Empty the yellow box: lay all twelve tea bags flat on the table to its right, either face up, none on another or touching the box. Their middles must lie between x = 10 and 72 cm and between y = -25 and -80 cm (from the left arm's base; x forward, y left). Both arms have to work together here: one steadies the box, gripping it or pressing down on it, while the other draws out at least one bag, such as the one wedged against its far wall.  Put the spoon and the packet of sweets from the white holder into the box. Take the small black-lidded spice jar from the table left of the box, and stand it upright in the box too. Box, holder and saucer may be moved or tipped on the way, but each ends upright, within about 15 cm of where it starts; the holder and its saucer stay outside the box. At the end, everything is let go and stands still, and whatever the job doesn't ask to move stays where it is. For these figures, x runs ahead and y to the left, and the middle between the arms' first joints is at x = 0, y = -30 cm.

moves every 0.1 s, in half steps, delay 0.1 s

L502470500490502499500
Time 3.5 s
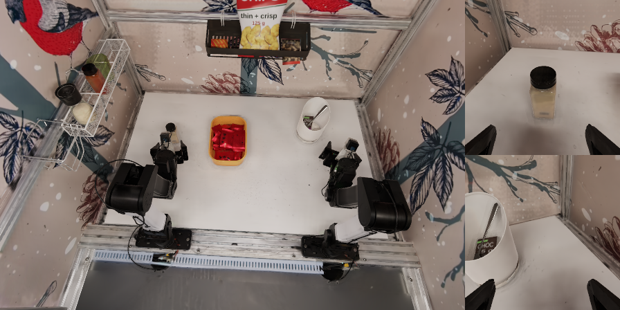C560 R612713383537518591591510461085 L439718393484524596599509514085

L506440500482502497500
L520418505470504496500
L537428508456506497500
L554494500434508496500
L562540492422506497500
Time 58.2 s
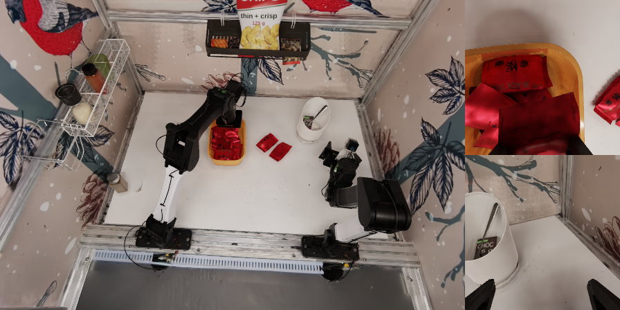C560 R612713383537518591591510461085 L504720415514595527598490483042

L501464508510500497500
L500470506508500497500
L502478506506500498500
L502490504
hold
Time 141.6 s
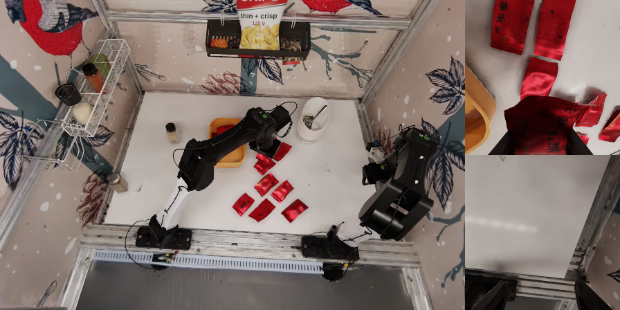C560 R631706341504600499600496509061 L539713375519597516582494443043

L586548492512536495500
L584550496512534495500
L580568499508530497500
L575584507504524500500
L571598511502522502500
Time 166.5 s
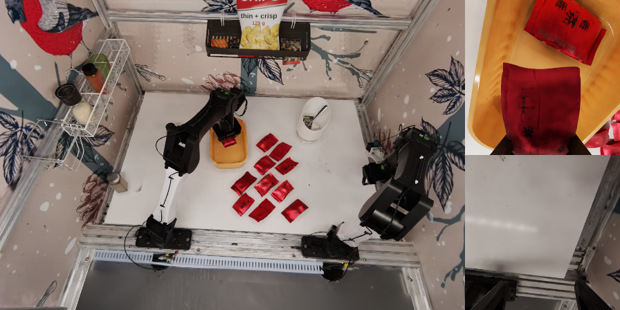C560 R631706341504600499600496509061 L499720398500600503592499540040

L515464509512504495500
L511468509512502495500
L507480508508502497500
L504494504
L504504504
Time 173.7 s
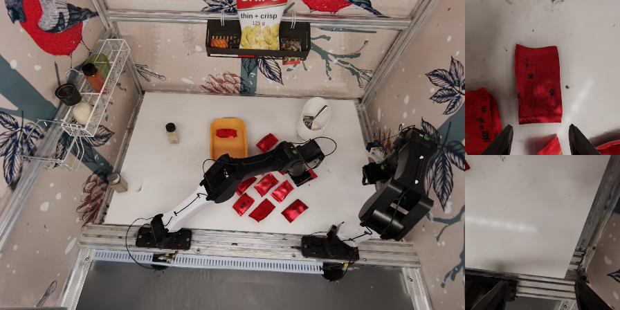C560 R631706341504600499600496509061 L572732359538591516540499409052

L501446512508498493500
L501446512508498493500
L505448512507498491500
L507454512507500491500
L507472510506500494500
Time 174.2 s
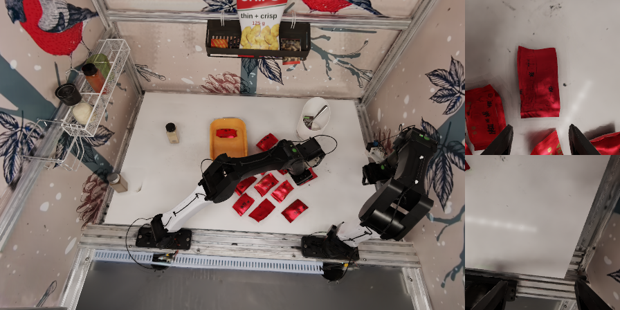C560 R631706341504600499600496509061 L572728359540590517540500409052

L502492506
L500506502
L500510502
L500510502
L500510500
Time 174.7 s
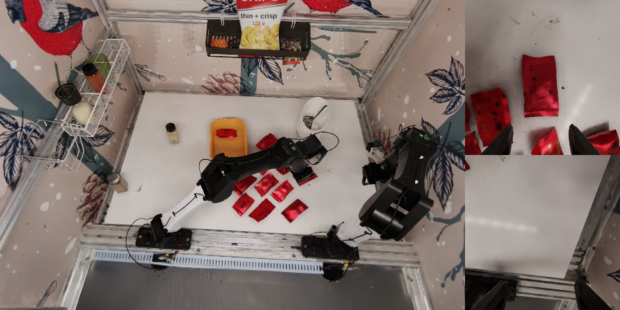C560 R631706341504600499600496509061 L573724360542589519540501408052

L502510500
L502510500
L500510500
L500510500
L498510498
L498510498
R478500505502492504476 L474492508500502504500
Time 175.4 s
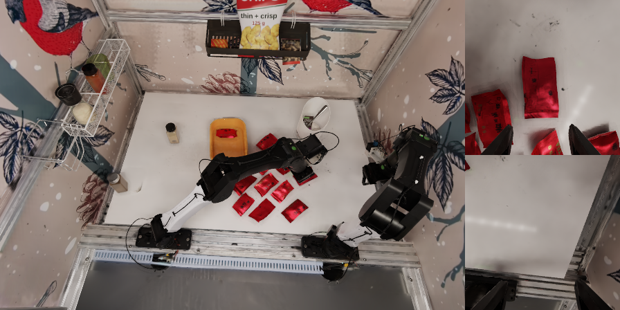C560 R631706341504600499600496509061 L573724360542589519540501408052

R459502513505484508476 L453472519500504506500
R441504516509478511487 L435452524501506508500
R451504511509482511500 L450440525
R447502512511480513500 L442442534504506502500
R439502516511478515500 L434462534502510506500
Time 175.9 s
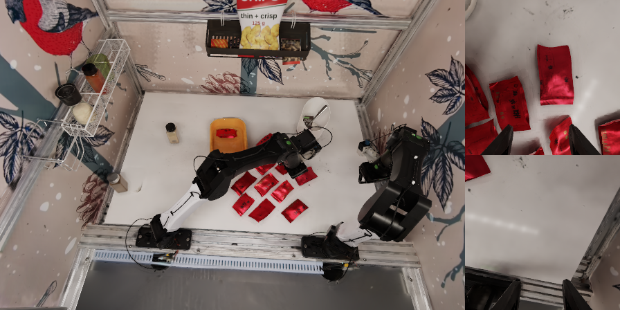C560 R625707343500600501599500517037 L566721364539590520539504408052

R421504521513472517500 L420478539501512510500
R437502516511478513500 L438482532499510508500
R439502516513478513500 L438480534499510508500
R437502518513476515500 L438478532501514508500
R423504521515470517500 L428478537501516508500
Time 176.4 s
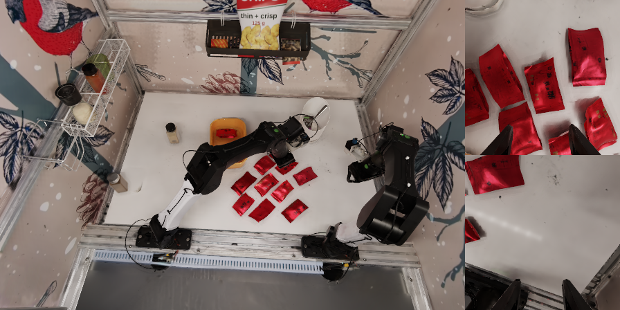C560 R613709346492599506595506532037 L554720374534592520534508406052

R439502516513478515500 L442478526498512506500
R439502518513478515500 L438478532498512506504
R435500520513476517500 L438478532498514506500
R421502523515470519500 L428478537499514508500
R439502516513478515500 L442476526500512506500
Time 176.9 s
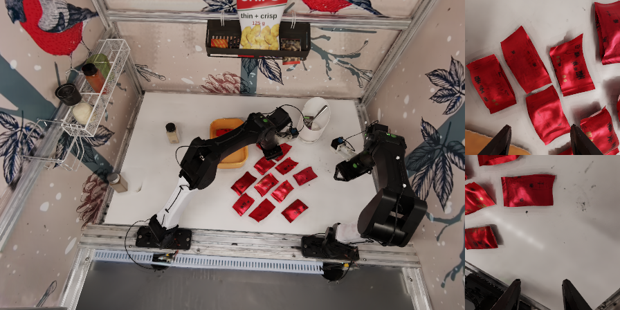C560 R603710350483598509589511545037 L543720382531593519528510405055

R439502516513478515500 L440476528500512506500
R433500518513476517500 L440476528500514506500
R421500521515470519500 L428478535499514508500
R439500516513478517500 L442478526498512506500
R439502516511478517500 L440476530498512506500
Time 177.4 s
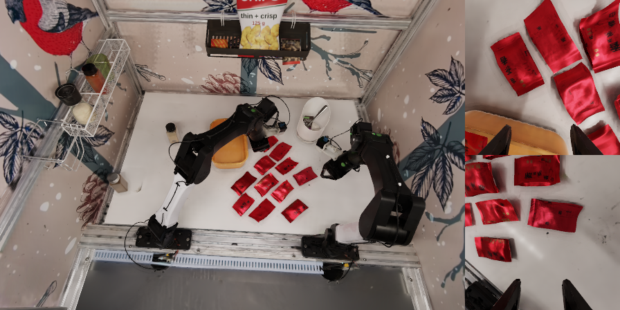C560 R590711354473595512578515560037 L529719392526595519523513403055

R433504518513476517500 L444474534500514506500
R419504521513470519500 L437474540500514506500
R437506516509478517500 L450482529498512506500
R439506518509478517500 L442494530497512508500
R433508518509476519500 L440502530495514510500
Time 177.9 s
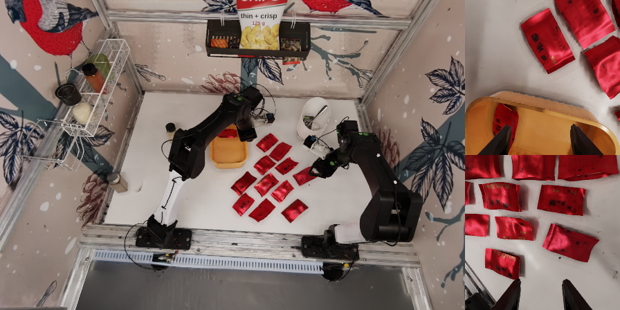C560 R580711357465593514569516571037 L519715400524595521517517403055

R419510519511470521500 L432510539495514512500
R437508516509476517500 L444516528493510511500
R437506518511476517500 L440520528493510513506
R429506521511474519500 L440518528493512513506
R417506522511470521500 L434514536493514513500
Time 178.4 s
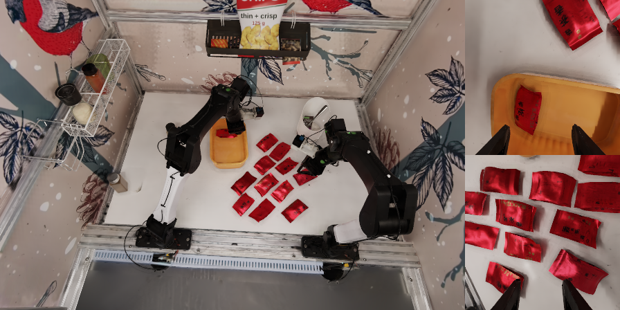C560 R569713361456589513557516581037 L508713409521595522511520403059

R409506524514466523500 L434514536493512513500
R406502528518464525500 L436518528493510513500
R414496530518468525500 L453520511491510513500
R410492534520468525500 L472522496489508509500
R406488538520466527500 L487520491488506507500
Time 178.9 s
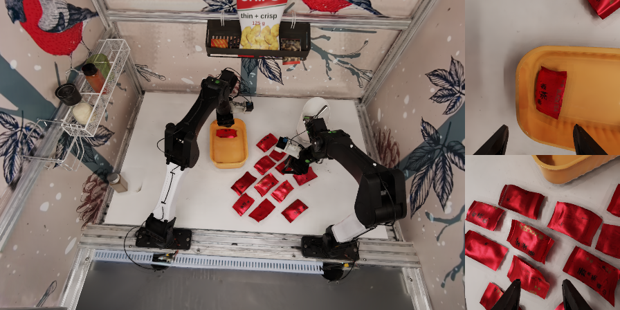C560 R552717364444583506536517592037 L498713418517596523504523403061

R412488534520468525500 L491520487488502505500
R410490532520466527500 L493518488490500503500
R408490530520466527500 L493518488490500503500
R412488530518468525500 L493518488490500503500
R414488528518468525500 L493518490490500503500
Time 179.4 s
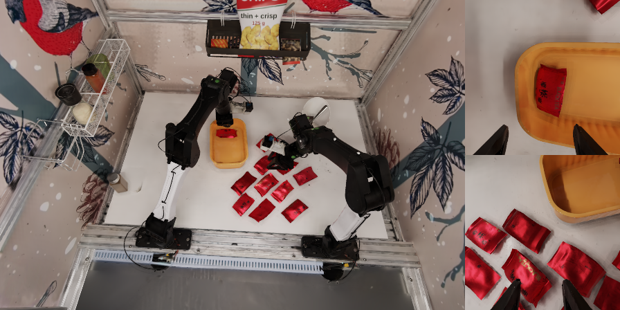C560 R538718369436577502518513598037 L497713417517596521502521402061

R421488525516470523500 L496514494494498500500
R427490521514472523500 L498504496
R437492516511476521500
R453492511509480517500 L502494500
R458490509509484515500 L504490502
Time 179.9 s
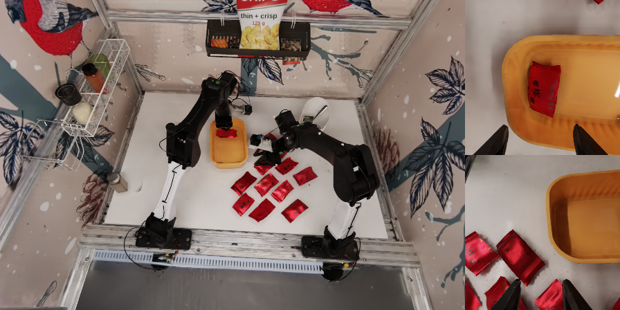C560 R525719374429570496501507600037 L496717416514598517502517401061

R460488509507484514500 L504488502
R462490507507486514500 L504488502
R464492506505486514500 L502486502
R468496504505488512500 L502484502
R466494506505488512500 L502486502
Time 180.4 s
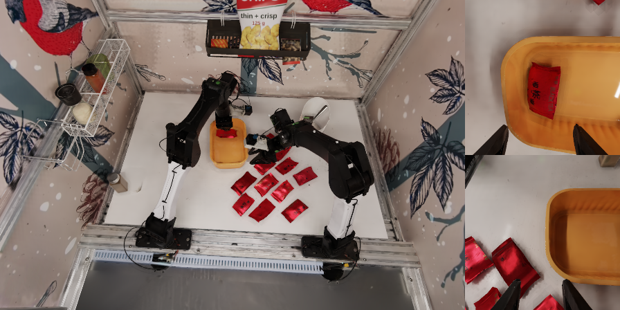C560 R521718375427568494495504600037 L497717416515597517502517401061

R466494506505488512500 L500486500
R472492504503490510500 L500490500
R480494501503492510500
R484494501501494508500
R486494499501494508500 L500504500
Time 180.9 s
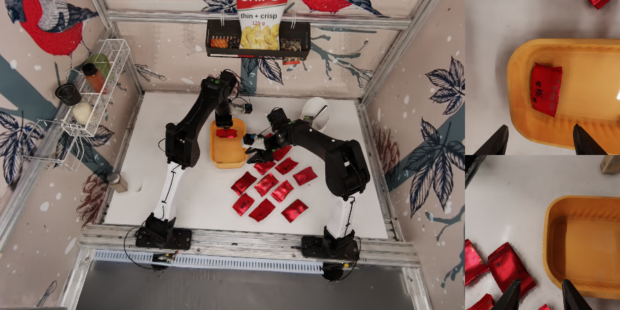C560 R518718376426567493492502600037 L497715416516597519503519402061

R486494499501494508500 L500504500
R486494499501494508500 L500504500
R488496501500496506500 L500504500
R490496501 L500504500
R494498500
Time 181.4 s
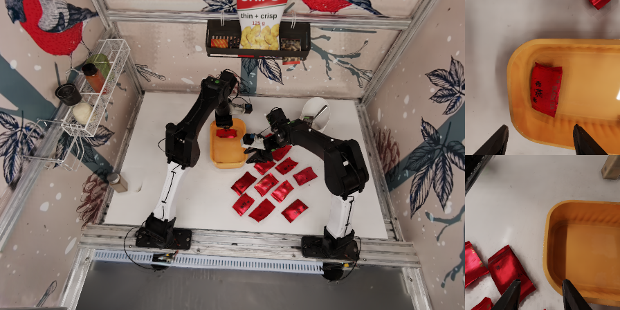C560 R517718376424565491490502599037 L497715416516597519503519402061

L500504500
hold
hold
hold
R490520501
R476540504500498500500
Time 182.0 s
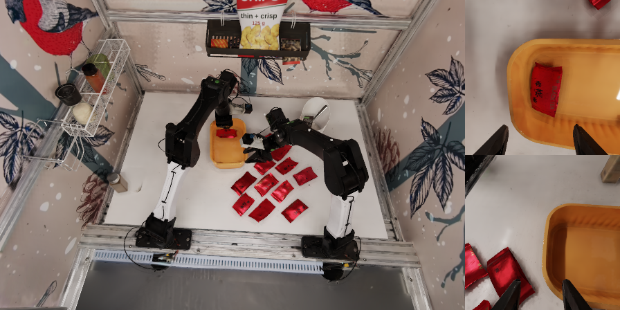C560 R516718376424564491489501599037 L497715416516597519503519402061

R464558502 L500504500
R460568501 L500506498
R462556499 L500506498
R464548496 L500506500
R472538498 L500506500
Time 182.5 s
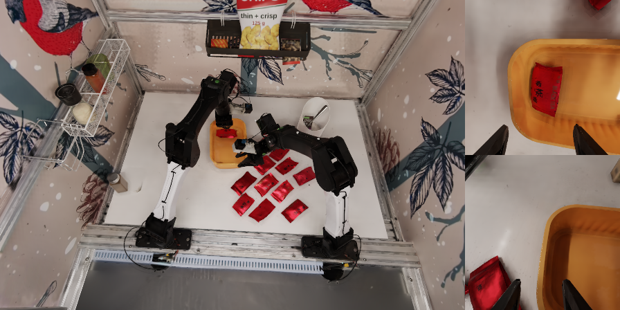C560 R507727376423563489486500599037 L497714416516597519503519402061

R480534499498506496500 L500506500
R494528500498506494500 L486526503494508504500
R504524502497506492500 L474544508491514509500
R508520501497506492495 L474556508491514509500
R510518501497506492495 L480560505491512509500
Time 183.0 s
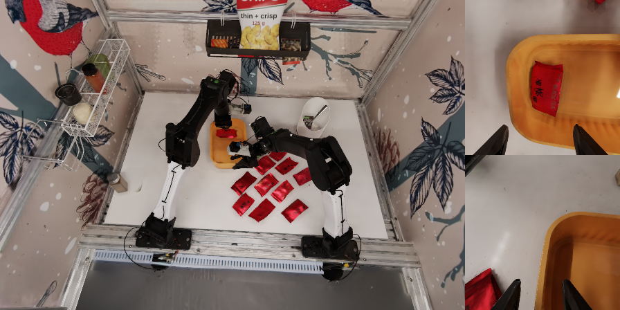C560 R503729376422562489485500599036 L495717417515597517501517401061

R508518501497506492494 L492556499492510505500
R510518501497506492494 L502554502496508502500
R508516499498504494494 L506568506498506502500
R508514497498504494494 L509570511500506500500
R506510498498502496494 L511562515504506500500
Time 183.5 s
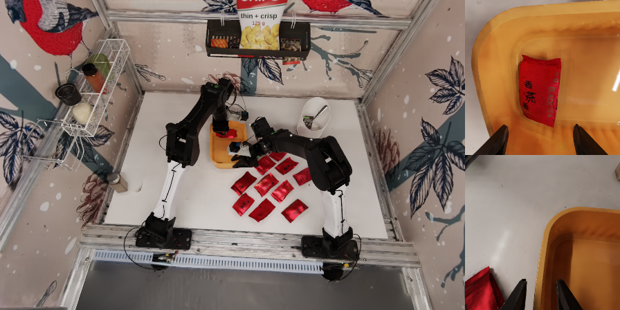C560 R504731376424564490487501599024 L492729416512599511498511401061

R502504500500500498494 L513554517504506500500
R502500500500500500494 L513556515504506500500
R502500498500500500494 L513560513
R502502498498500500494 L510556503494506494500
R502502496498500500495 L510550499489506491500
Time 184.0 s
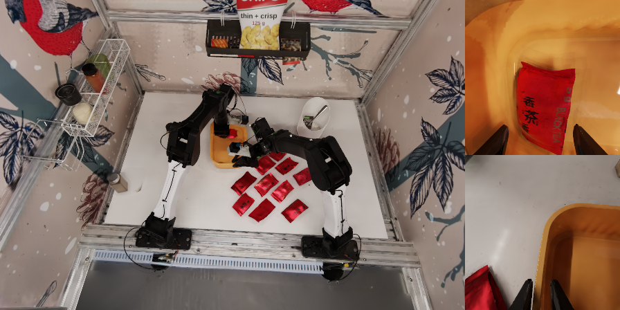C560 R504731376424564491488500599014 L494737419513598512498513401061

R504502496498500498495 L509538489479508479500
R504504496498500498495 L505524490474508472500
R506504496496500498495 L497524488476506478495
R506504496496500496495 L491528487481504489495
R506504494496500498495 L485530487488502499494
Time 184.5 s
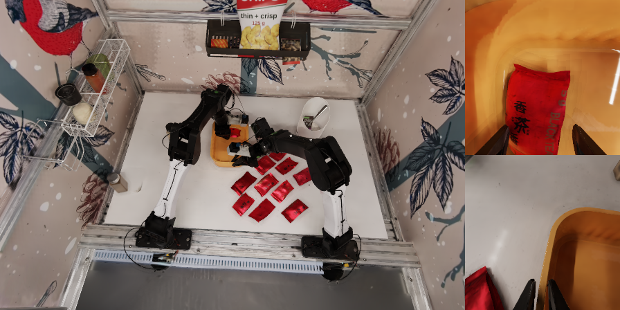C560 R504731377423563491487499599011 L497738418527596504496505400058

R502502494496500498507 L483532487488502503494
R504504496 L481532487490502505494
R502502496 L483530487490502505494
R504502496 L483530489490500505494
R502502494 L485528489490500505494
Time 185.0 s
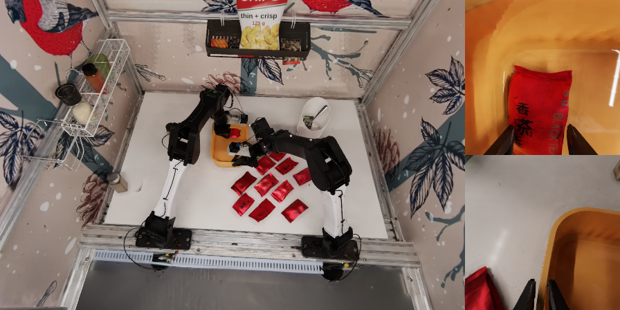C560 R504731377423563491487499599011 L497739419529596503494504400047

R502502496 L485526489490498505494
R502502496 L485524487490498507494
R502502496 L487524487490498507494
R502502496 L485522487492498507494
R502502496 L485522485490498507494
